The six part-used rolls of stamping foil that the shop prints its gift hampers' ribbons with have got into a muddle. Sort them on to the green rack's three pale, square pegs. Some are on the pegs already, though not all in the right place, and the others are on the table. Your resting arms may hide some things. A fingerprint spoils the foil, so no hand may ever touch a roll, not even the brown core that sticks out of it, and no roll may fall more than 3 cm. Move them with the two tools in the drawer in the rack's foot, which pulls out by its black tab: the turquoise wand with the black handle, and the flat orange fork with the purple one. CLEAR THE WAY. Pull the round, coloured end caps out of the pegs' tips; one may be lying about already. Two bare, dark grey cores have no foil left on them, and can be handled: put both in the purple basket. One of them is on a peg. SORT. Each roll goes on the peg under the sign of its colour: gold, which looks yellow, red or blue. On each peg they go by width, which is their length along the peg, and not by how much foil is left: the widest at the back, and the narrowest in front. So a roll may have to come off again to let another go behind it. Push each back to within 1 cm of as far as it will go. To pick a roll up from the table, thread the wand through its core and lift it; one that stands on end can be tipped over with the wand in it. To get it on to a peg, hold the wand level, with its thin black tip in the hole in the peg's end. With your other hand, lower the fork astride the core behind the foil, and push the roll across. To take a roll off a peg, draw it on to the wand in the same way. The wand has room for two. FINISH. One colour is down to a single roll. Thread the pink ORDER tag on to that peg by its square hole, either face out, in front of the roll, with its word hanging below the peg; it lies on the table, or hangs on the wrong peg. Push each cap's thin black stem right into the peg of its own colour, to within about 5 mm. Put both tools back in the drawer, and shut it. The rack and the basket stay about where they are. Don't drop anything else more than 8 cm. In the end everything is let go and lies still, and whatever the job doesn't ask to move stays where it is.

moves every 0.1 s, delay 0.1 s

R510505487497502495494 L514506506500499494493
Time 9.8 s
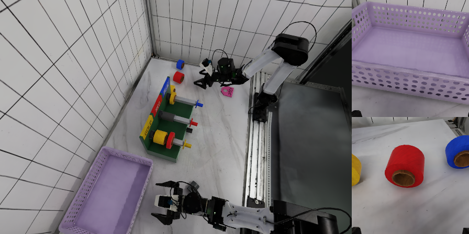C559 R527677428417542536542506591094 L475671264407533515514494599093

R520509475494504490494 L529511511499497488493
R526497456494502490484 L543498526500499488484
R528483446495501492487 L548485533501501490487
R527468442496500497480 L552475538502502492480
R527462442496500498486 L554474537501503491486
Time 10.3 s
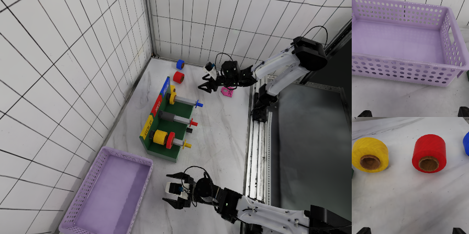C559 R532671412417547530538508592073 L488665276410538521519491598071

R527466442497499497480 L554475540499504491479
R524465441498498497486 L552473541498505492486
R518476440501496494490 L549486543493506491492
R513487441504496491500 L545498542488506491500
R506496451507498491500 L536505536486504493500
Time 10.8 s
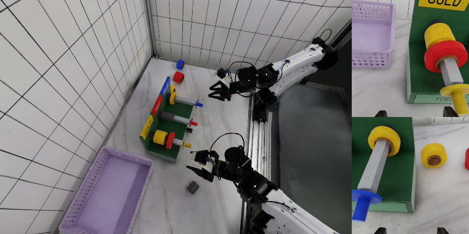C559 R538655377413547513520510597047 L513653302420545539538489592047

R502498459508500493500 L528505530486503495500
R500497475507502496500 L517501519490500498500
R498492483504503499500 L510497513493499500500
R498489496502504501500 L502495503496497501500
R498490502501504502500 L498494497498497501500
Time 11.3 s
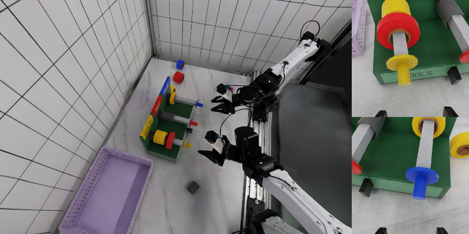C559 R538657363417555512515501599047 L522656313425554538544499590047

R499490505500504503500 L497493496500497502500
R499490504500503503500 L496492497500497502500
R499490504500503503500 L497492498500497502500
R499490504500503503500 L497492497500497502500
R499490503500502503500 L497492498
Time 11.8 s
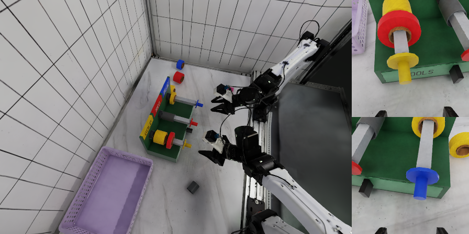C559 R539657364417554514517500599047 L522656312424554537543500590047

R499491502500502503500 L497492499
R499492501 L498493500
R499494500 L499496500
R499497500
hold
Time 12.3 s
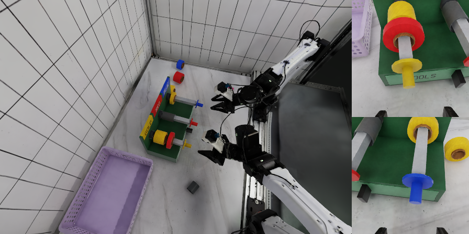C559 R538655364416552516519501598047 L521655312423553535542500591047

hold
hold
R494511505497504491500 L492511499498496491500
R487522510494508482500 L483523497495492482500
R479525511493509479500 L477527502494491479500
R478528509493508480500 L476530504494491480500
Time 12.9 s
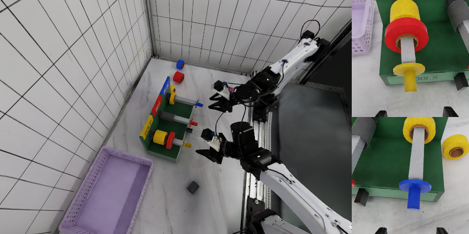C559 R533656367423560520527502596047 L515656313426561528535499594047

R483524502495503486500 L484524507496496486500
R485518499496500492500 L487518508498499491500
R488516500498498495500 L489516505499501495500
R487515501499499497500 L488515504499501496500
R486513502 L488514504499501497500
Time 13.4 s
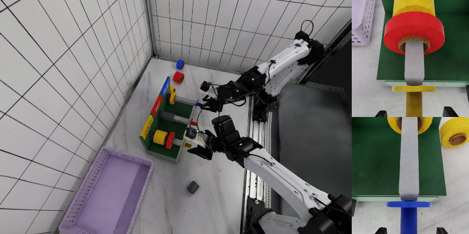C559 R528661369430568521531502595047 L510661315431569523530499595047

R486511502499499498500 L487512505
R491509499 L493509505499502499500
R496507496500498498500 L499507505
R499506494500497498500 L501506505
R499506496 L501505504
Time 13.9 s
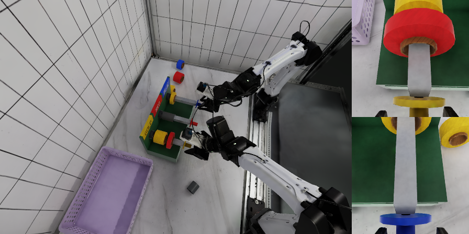C559 R525663370431569522532502595047 L507664315432570521529500596047

R498506496 L499505503
R498506496 L499505503
R498506496 L499505503
R499507497 L500505503
R499506497 L500505503
R499504498 L500504502
R499502499 L500503501
L501502500
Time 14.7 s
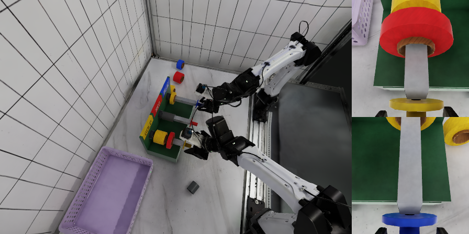C559 R525665369432571521530501595047 L507665316432570522530500595047

hold
L501502499
L501502499
L501502499
L501502499
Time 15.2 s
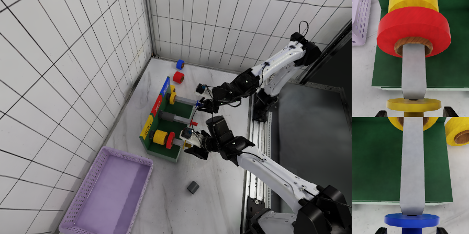C559 R525665369432570521530501595047 L507665316432570522530499595047

L500502498
L500502498
L501502499
L501502499
R501501500500501500460 L501501499499500499460
R501501500500501500460 L500501498499499499460
R501501501500501500474 L500501499499500499474
R501501501500501500486 L501502499499500499485
R501501501500501500486 L501502499499500499485
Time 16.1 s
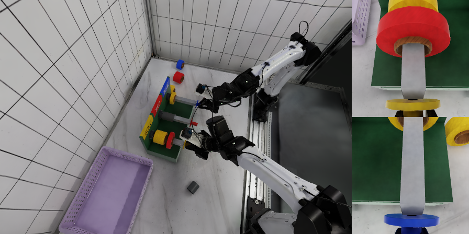C559 R525665369432570521530501595015 L507665316432570522530499595015

R501501501500501500486 L501502499499500499485
L501502499
L501501499
hold
hold
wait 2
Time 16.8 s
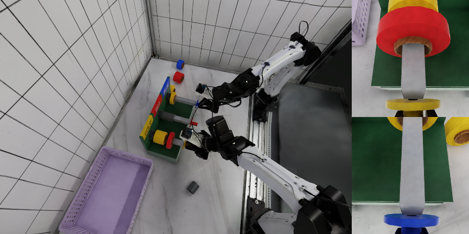C559 R525665369432570521531502595015 L507665316433570522530499595015

hold
hold
R519502498501501499490 L517502491499499500490
R537503495502501498490 L534502484498499499490
R551508491501498493490 L547507479496501496490
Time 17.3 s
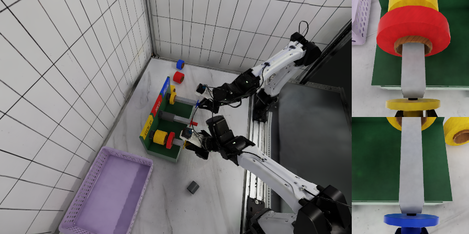C559 R528665368431569522531501595015 L510665315432570521530500595015

R555511489500495488490 L551510477494504493490
R552512488498490481490 L548510482493509486490
R552513486495486474490 L547507487493513480490
R558521485494484466490 L553513486489515472490
R563527483494484460490 L559519485486517468490
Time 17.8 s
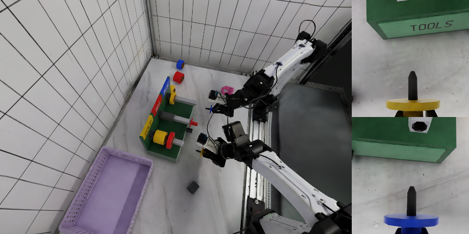C559 R544669364443581515522497598015 L529671308448584517541507591015

R563524481493484460490 L559518488486517468490
R562523482493485460490 L557519488487516469490
R553522486493488467490 L546519490490512475490
R545522488494491473490 L536519493494509480490
R529522490495493482490 L521520499499505488490
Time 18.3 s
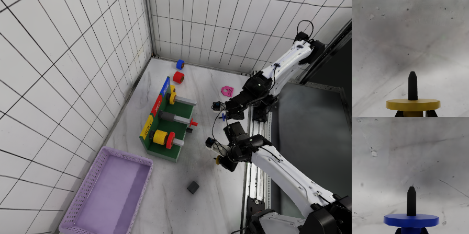C559 R563680358481598503507498600015 L549681302488599504559504581015

R520526493496495488490 L511523503501503494490
R513523496496497492490 L505522504503502497490
R508517495496497496490 L500518507504501500490
R505512495496498497490 L499513508505501501490
R506511496497498496490 L498511506504501501490
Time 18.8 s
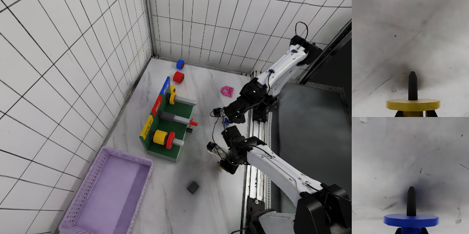C559 R568688358489599502505499600015 L553689301495600501560502580015

R503506498497499497490 L495506507505500501490
R500500498497500497490 L492501509505499502490
R500498498497499498490 L493499509505499502490
R500498497497499498490 L494499507504499502490
R500498497497499498490 L494498507504499502490
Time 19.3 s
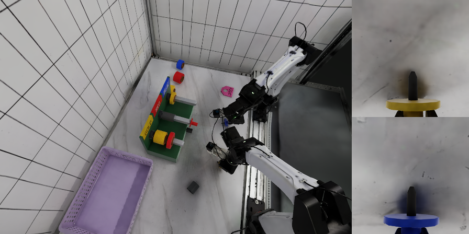C559 R568690358489599501505499600015 L552690301495600502560501580015

R501498497497499498490 L494498507505499502490
R500498497497499498490 L494498507505499502490
R501498497498499498490 L494498507504499502490
R501498497 L495498506504500502490
R501498497 L497498504503500502490
R501498498 L498498502
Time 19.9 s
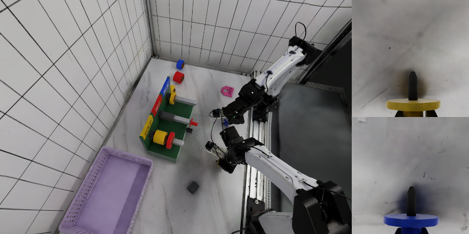C559 R567690357490600500505501600015 L551690303494600505560499580015

hold
L500499498
L500499497
L500500497
hold
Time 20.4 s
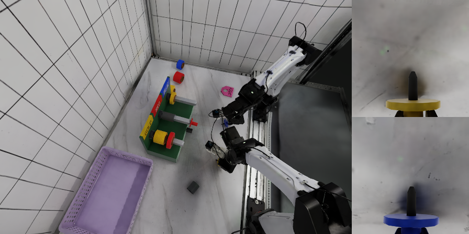C559 R567689356491600499504502600015 L551690303493600507560499580015

hold
hold
hold
hold
R499500500500500501532 L500500500499500499532
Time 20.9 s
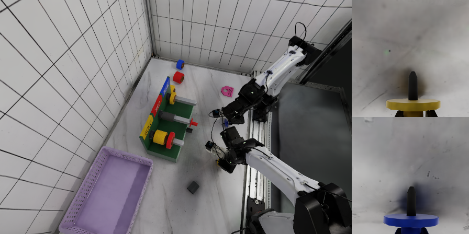C559 R567689357491600499504501600015 L551690303493600506560499580015

R499500500500500501532 L500500500499500499532
R499500500500500501525 L500500500499500499525
hold
hold
hold
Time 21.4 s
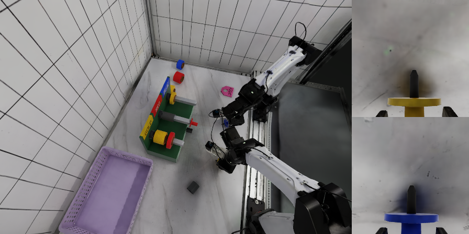C559 R567689357491600499504501600046 L551690303493600506560499580046

R501481502 L501481500501500500500
R502463504500501501500 L501462500
R493453504502504506500 L496456502505494499500
R486454506504507511500 L492459502507489499500
R473469500508509515500 L488483488506480495500
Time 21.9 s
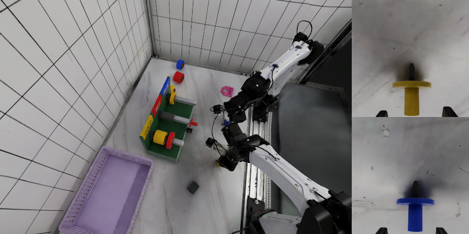C559 R564679356485599497505504600046 L549680304492599509558497581046

R461479493509511519500 L487502479505473492500
R446474479509513527500 L480508469503464492509
R434467470507514534500 L476508465502459493509
R430461466504516538500 L466501466498454498510
R431459467502517539500 L460497465494451501506
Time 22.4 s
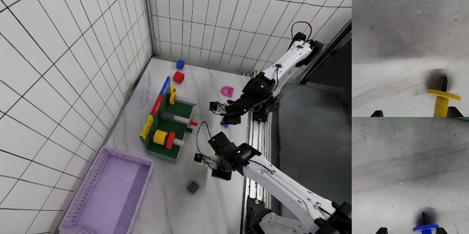C559 R546666348456589511517496599046 L538679292494599509515492599056

R441467472501515533500 L459494466492450505509
R449473474500512529500 L457492469491449508506
R456484487500510521500 L460493469491451510505
R460492499500508515500 L463495469491452511500
R468500505500506509500 L466496474492458511500
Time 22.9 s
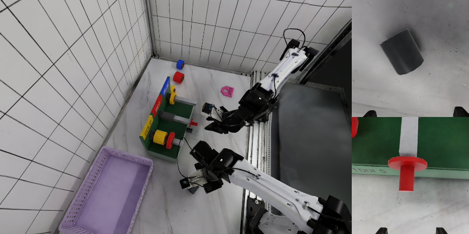C559 R529659340435574518528500596046 L523677282487599496461499592066

R473504507500504506500 L468496479494464512500
R485504500500501504500 L477505486496474510500
R494505494501499502500 L484515490497482507500
R498504493 L492521493497489504500
R498504495 L498525493497493501500
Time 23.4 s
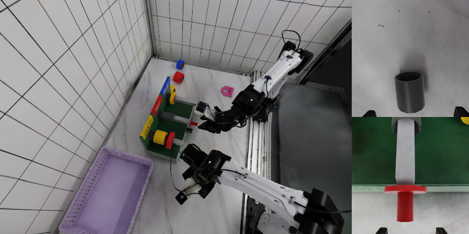C559 R523661342433571521532502595046 L514678276481597484431498573067

R498503495 L503519498498498500500
R498503495 L503511503499501500500
R498502495 L502506504
R498502495 L502505502
R498502496 L502505501
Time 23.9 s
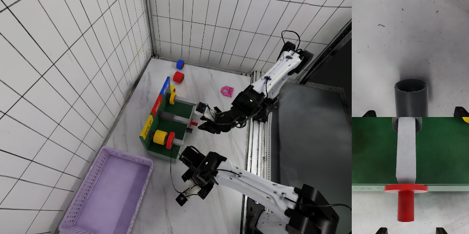C559 R523661341433572521531501595046 L514682275481597483430499571067

R497500498 L503505501
R498499500 L503505501
R499499500 L503505501
R499499501 L502505500
R500500500 L502504499
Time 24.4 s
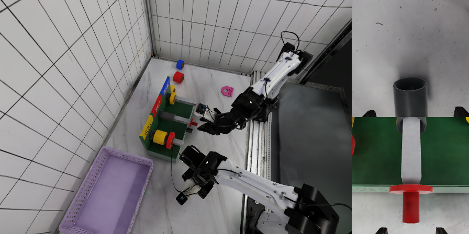C559 R523662341432570521531501595046 L514683275481597483430499572067

L500502499
hold
hold
hold
hold
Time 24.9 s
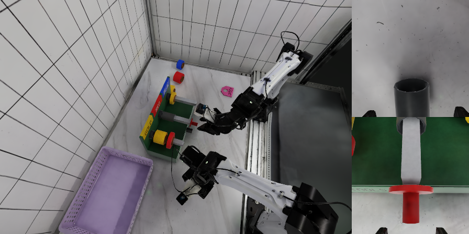C559 R523662341432570521531501595046 L514684275481597482430500571067

R494502500499499500500 L502506504501499501500
R488504500499498501500 L504511508
R485506502 L504515507501498501500
R484507503 L501515505
R486508505 L498513502502498502500
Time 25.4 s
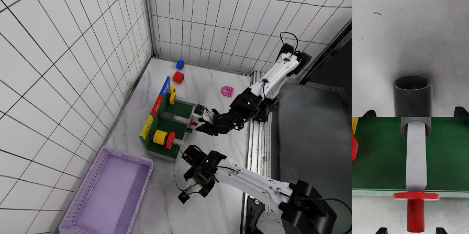C559 R520662340431569521530501595046 L516687277481597482430500571067

R489509504499499498500 L497512501
R493507502 L498511500501499501500
R496505501 L499511500
R497502499 L497507498500498500500
R497500499 L496503496
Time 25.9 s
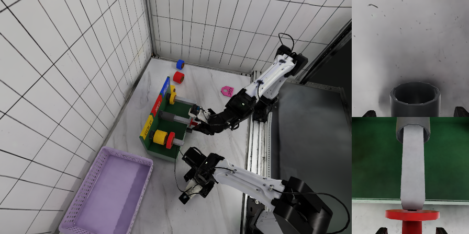C559 R517665342432570522530499596046 L517693276481597482429500570067

R497500499 L496500497
R498500499 L496499498
R498500499 L497499497
R499499499 L497499497
R499499499 L497499497
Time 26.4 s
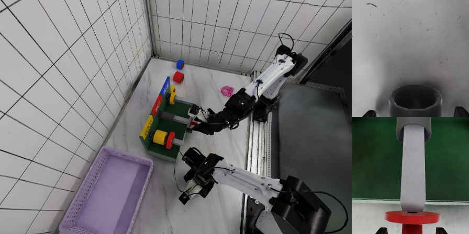C559 R517665342432571520529500596046 L516693276481597482429499570067

L498499497
L498499498
hold
hold
hold
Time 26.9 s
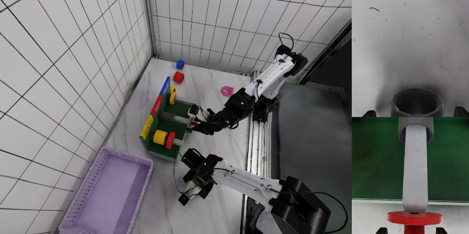C559 R517665342432571520529501596046 L516693275481597482428499569067

R500499500500501501460 L500499501500500500460
R500499500500501501460 L500499501500500500460
R500499500500501501475 L500499501500500500460
R500499499500500501486 L500499501500500500463
R500499499500500501486 L500499501500500500463
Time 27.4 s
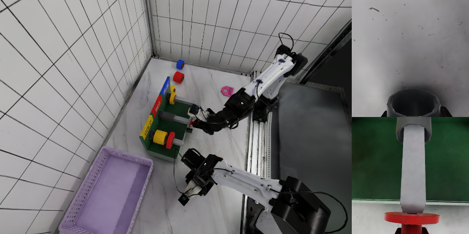C559 R517665342432571520529501596016 L516693275481597482428499569037

R499499500500500501486 L500499501500500500463
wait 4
R517498498500501501490 L499480500500501500490
R535496495501502501490 L499461500501503501490
R545498494501501499490 L490455499501508502490
R548500494500500496490 L483457497501512503490
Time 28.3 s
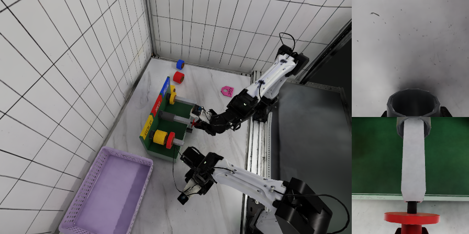C559 R521665340431570520529501596016 L514687276480596483429498570037

R542506512498503490490 L467470496498519502490
R539515532498507484490 L454480497497524502490
R549522547496510476490 L440476502498530504490
R559525555494511471490 L433471506499534506490
R570527558492511468490 L425464509500538510490
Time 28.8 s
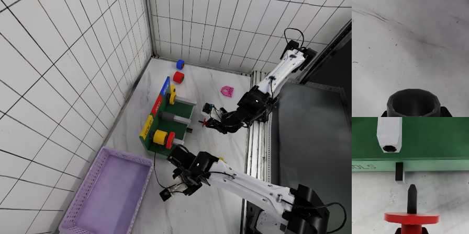C559 R535667347442579519535504593015 L495673276471595488449495586037

R576527559490512466490 L420461510500540513490
R578529558489512465490 L418468509499541514490
R578528556488512466490 L416474509498540515490
R573526549488512470490 L419485510497539516490
R567523542488512473490 L421491511497538517490
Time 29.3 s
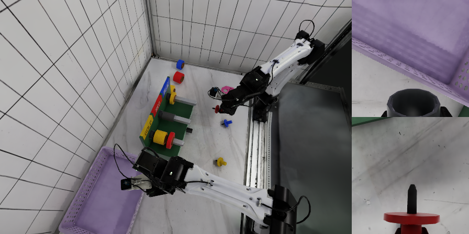C559 R557675371472595514555504583015 L464661277456590502489493599037

R551521530489509480490 L426502511497534516490
R539521521490507484490 L427509510497531516490
R529527509493502487490 L437516510498524514490
R522532502496500488490 L446520510499519513490
R517529498497498491490 L458523511501513511490
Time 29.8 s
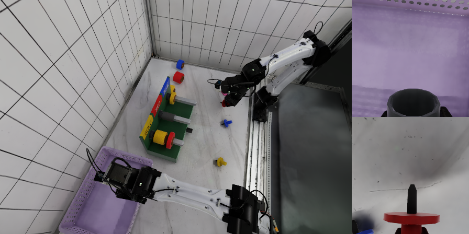C559 R566681381486599507566504575015 L442668277449586510519499598037

R514524497498498492490 L463526512503509509490
R514518497498498494490 L472528511503506507490
R515516498498499493490 L478531510503504505490
R514511498498499493490 L483523508503503505490
R511506498498499494490 L485518507504502505490
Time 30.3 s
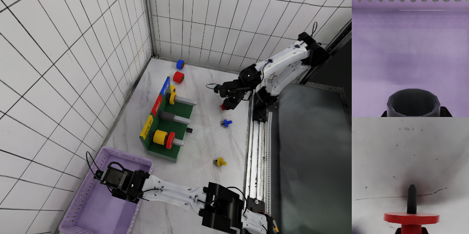C559 R567689380488599506565503576015 L435683279449585512526501597037

R511503498498499495490 L489515506504502505490
R513503499499499494490 L493517505503502503490
R514503499499499494490 L495514506503502503490
R514503499499499494490 L495510508503501503490
R514503499499499493490 L494507508503501503490
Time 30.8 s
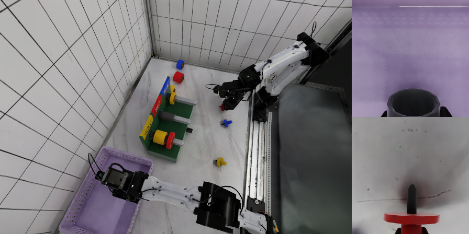C559 R566689380487599506565504576015 L434687279449585513526501596037

R514503499499499493490 L494505508503501503490
R514503499499499494490 L494505507503501503490
R512503500499499495490 L494504506503501503490
R509503500500499496490 L494504506503501503490
R506502501 L494504506503501503490
